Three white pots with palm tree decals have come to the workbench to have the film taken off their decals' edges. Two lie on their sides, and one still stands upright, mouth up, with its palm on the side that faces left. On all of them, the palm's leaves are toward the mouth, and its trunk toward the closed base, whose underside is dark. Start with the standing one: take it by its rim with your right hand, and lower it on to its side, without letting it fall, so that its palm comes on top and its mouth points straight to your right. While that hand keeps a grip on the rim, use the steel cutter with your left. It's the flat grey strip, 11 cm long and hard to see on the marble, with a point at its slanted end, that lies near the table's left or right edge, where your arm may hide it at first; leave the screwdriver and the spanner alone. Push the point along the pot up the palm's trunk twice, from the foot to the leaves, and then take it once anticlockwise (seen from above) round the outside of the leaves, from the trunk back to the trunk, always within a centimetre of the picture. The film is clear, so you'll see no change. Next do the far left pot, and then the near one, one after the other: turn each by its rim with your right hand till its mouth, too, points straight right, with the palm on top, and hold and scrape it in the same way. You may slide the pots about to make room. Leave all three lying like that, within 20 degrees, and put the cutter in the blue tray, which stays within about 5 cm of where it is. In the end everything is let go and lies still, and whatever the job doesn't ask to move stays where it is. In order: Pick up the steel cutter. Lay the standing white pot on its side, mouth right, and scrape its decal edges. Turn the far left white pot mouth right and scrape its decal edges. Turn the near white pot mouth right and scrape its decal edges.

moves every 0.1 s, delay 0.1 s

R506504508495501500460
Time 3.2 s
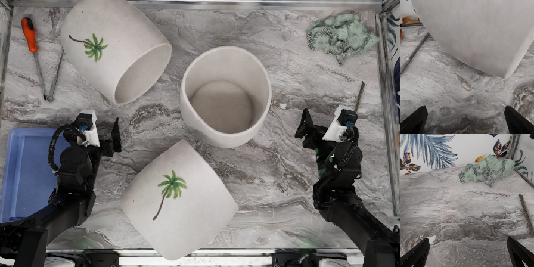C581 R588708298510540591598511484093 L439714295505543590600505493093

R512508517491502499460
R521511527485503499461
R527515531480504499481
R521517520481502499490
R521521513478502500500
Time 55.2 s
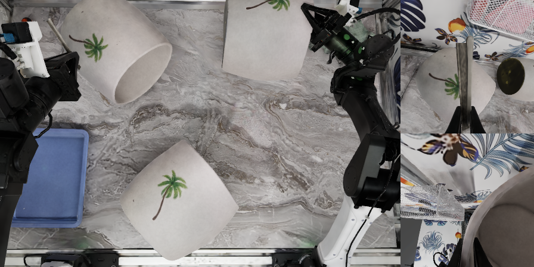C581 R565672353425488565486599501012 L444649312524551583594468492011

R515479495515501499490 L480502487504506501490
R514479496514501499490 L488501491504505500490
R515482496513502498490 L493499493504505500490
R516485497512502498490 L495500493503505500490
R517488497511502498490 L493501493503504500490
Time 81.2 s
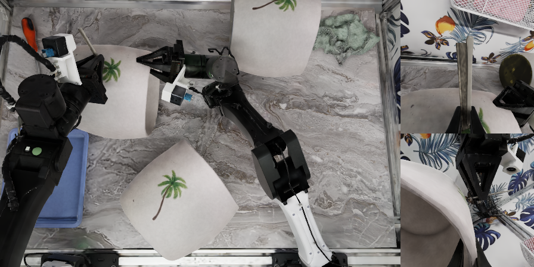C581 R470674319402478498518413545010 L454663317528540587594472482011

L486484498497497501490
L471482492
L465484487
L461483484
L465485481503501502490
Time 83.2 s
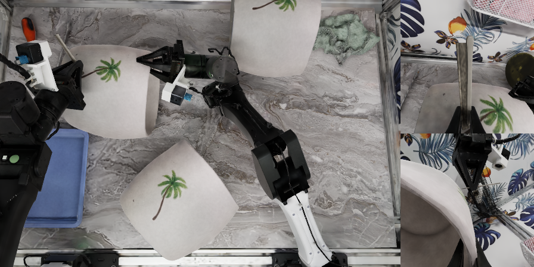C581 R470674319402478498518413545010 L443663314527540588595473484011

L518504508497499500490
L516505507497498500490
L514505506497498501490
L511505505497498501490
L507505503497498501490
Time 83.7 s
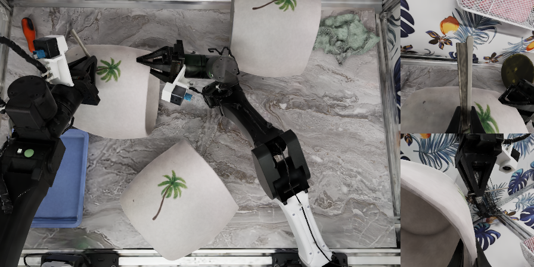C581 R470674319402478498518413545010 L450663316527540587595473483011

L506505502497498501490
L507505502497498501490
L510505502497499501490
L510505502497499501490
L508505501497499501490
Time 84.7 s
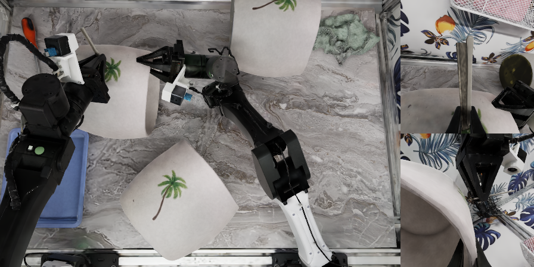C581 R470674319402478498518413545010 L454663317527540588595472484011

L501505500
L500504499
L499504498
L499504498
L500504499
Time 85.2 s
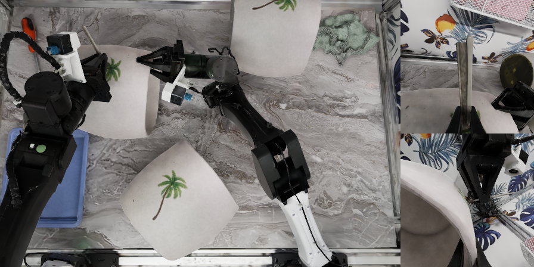C581 R470674319402478498518413545010 L455663318526541587595473484011

L500504499
L500504499
L500504499
L499503499
L500504499
L500503499
L500495500
L501486501
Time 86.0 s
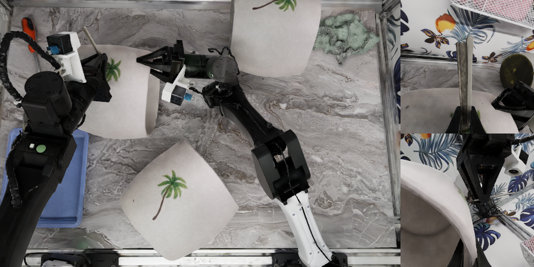C581 R470674318402478497518412545010 L455663318526542587595473485011

L488486499
L474486496
L478492496504500500490
L481498496504500501490
L492502496505501501490
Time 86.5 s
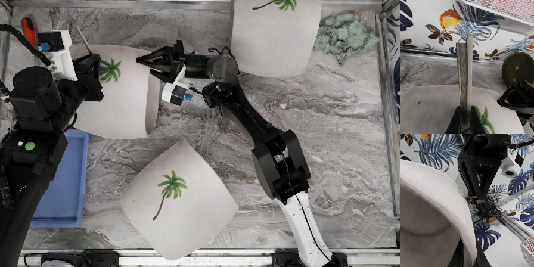C581 R470674318402478497518412545010 L450663317526545585595471487011

L496505497504501501490
L498504493503501501490
L500504490
L505504484
L510505480
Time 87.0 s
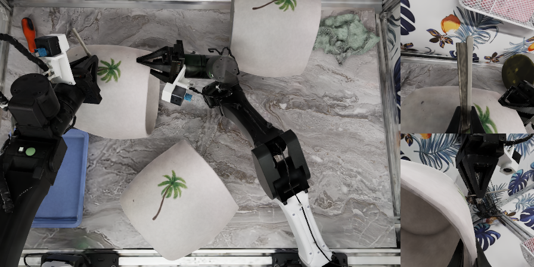C581 R470674318402478497518412545010 L450663316526542587595472485011

L514506481
L517507484
L517507491
L516506496
L516506498
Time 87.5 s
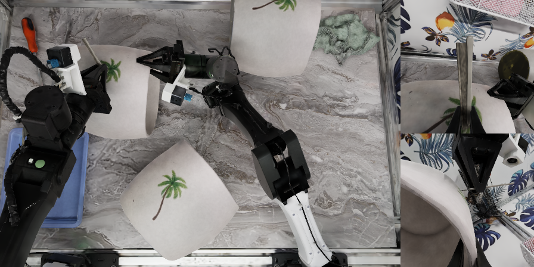C581 R470674318402478497518412545010 L456663311526542587595474484011

L517507499
L515506504
L512505510
L507505515
L503505517
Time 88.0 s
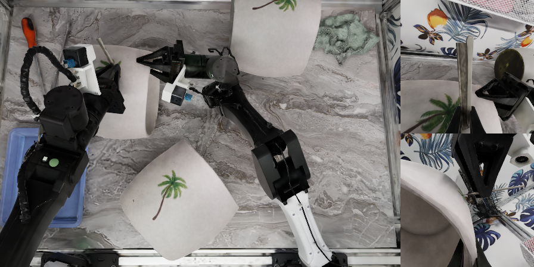C581 R470674318402478497518412545010 L462663312527542587595473484011

L499506518
L496506520
L495507520
L495508521
L488506516
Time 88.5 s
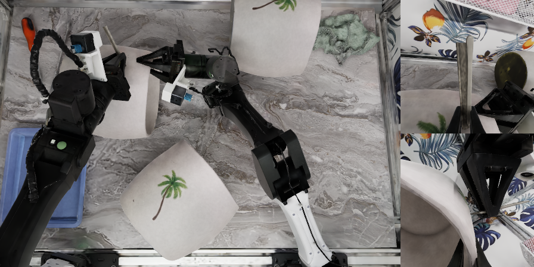C581 R470674318402478497518412545010 L464665320527542587595472484011

L483504511
L478503508
L476503508
L475502505
L476501500
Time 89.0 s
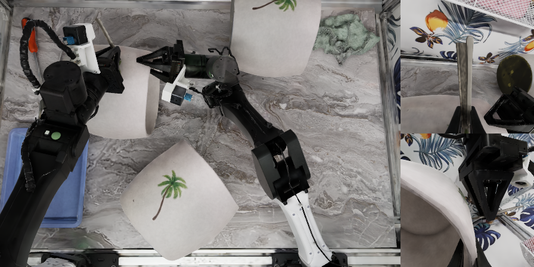C581 R470674318402478497518412545010 L459665323528542586594471484011

L475500498
L474500496
L477499491
L482499485
L485499481
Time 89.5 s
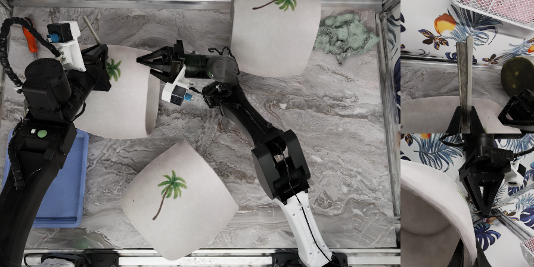C581 R470674318402478497518412545010 L454664323528542587594471484011

L484499480
L485501481
L488502482
L494503483
L498503483
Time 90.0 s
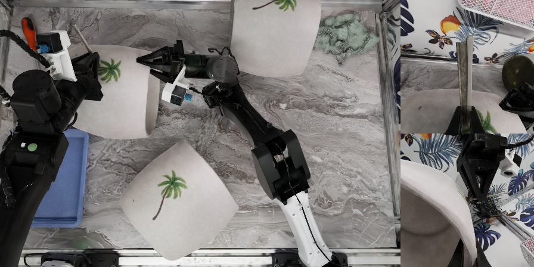C581 R470674318402478497518412545010 L450663318526541587595472485011

L499504486
L499504490
L497497493
L497490494
L497480494
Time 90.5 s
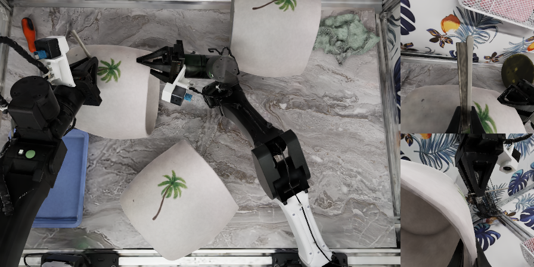C581 R470674318402478497518412545010 L450663315526542587595472485011

L497469494
L497469496
L498470499506500501490
L499472502509501500490
L498471504510500500490
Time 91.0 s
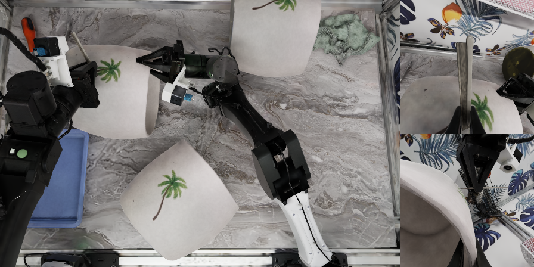C581 R470674318402478497518412545010 L450663313525551582595472488011

L498468505512500500490
L499468505512501500490
L499469505511501500490
L500470505511501500490
L501474504510501499490
L500483503507500499490
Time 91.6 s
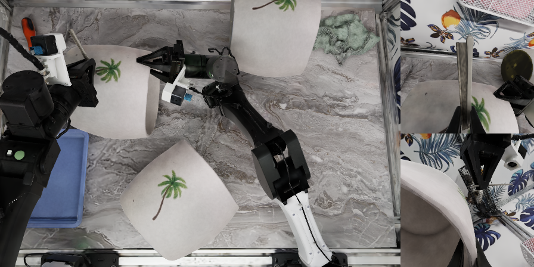C581 R470674318402478497518412545010 L450658313526547585595473486011

L500493502503500500490
hold
L500504500
L500504500
L500504500
L500504500
L500504500
L500504500
L500504500
L500504500
L500504500
R500500500500500500540 L504503497499501500490
R500500500500500500540 L509501493500502500490
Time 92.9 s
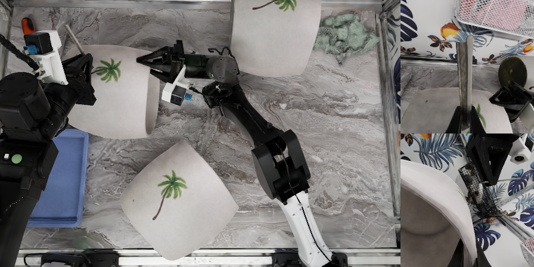C581 R470674319402478498518412545016 L450654314526542587595473484011

R506501497497501500540 L515500488501504501490
R510503491495502500522 L520499482501505502490
R517504487489502500520 L523497478502506502490
R523500486486503501510 L522496476503505502490
R527498486482504503500 L520498476503505503490
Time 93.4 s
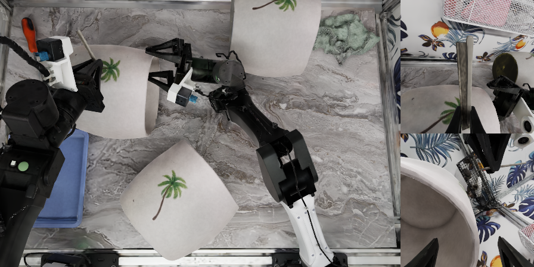C581 R475676319402479505520416550072 L456653309531541586594474478011

R529499486480504504500 L519499476503505503490
R520496486478500503514 L518499477503505503490
R510494487476496502514 L517499477503505502490
R504492487474493502508 L517499477503505502490
R502494486472492501500 L517499476503505502490
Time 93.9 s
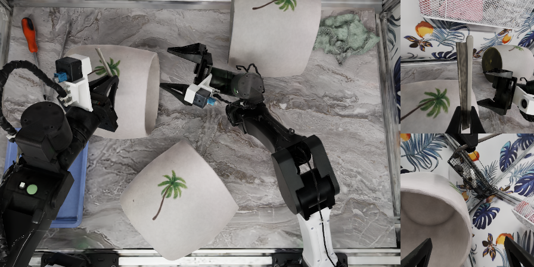C581 R485674316404479516526431568087 L465651301537539584592477469011

R502498485470492500500 L516499476504505502490
R503502486468492499500 L515500475504505502490
R503504486467492499500 L514500475504505502490
R503504485467492499500 L514500475504505502490
R503505484467491499500 L514499475504505502490
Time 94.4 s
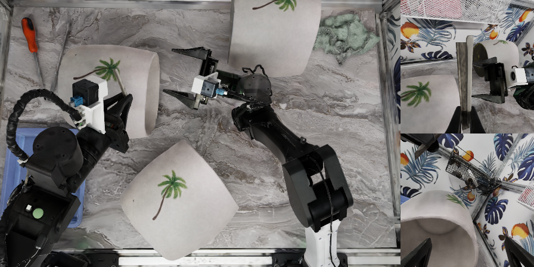C581 R488670312403483518524456587087 L472650291544536582590481461011

R503505483467491499500 L514500475504505502490
R503506482468491500500 L513501475505505502490
R503507480468491500500 L512503475504505502490
R502507479468491500500 L510503474504505502490
R502507478468491499500 L510502474505505501490
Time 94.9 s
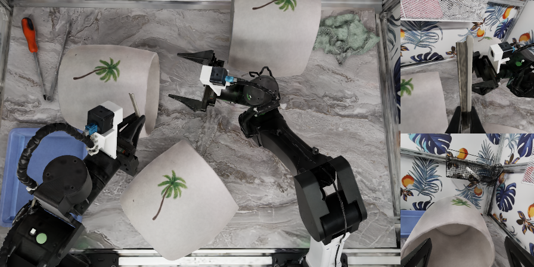C581 R491669309403488520521489597087 L479649281551533580586484452011

R503505478468491500500 L509504474505505501490
R504506477468491500500 L509504474505506501490
R504508477468491500500 L507504478504505501490
R504509476467491500500 L506503481504504501490
R503509475467491500500 L504503486503502501490
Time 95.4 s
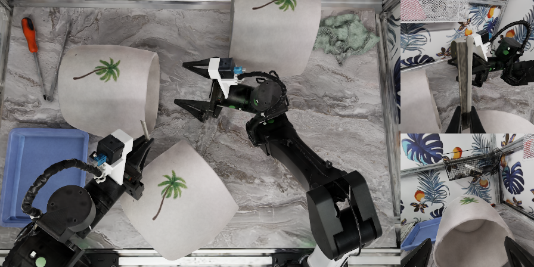C581 R494667304402493521518523596087 L483649270558529576581488443011

R504508475468491500500 L503504490502502501490
R504508474468491501500 L500505495
R504509474468492501500 L499506497
R504510473468492501500 L499506498
R504510473468492501500 L500505498
